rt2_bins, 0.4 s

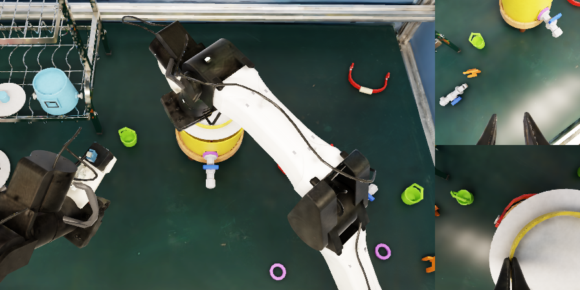R 401 15 164, 27 16 -95, 50 -87 0, 4. L 217 171 186, 48 -30 -83, -58 -81 -4, 30. Camera -4 4 866, 43 -6 -90, -3 -100 5

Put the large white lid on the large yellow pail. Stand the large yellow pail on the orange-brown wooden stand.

0 128 128 127 128 128 128 255 124 132 122 119 128 138 172
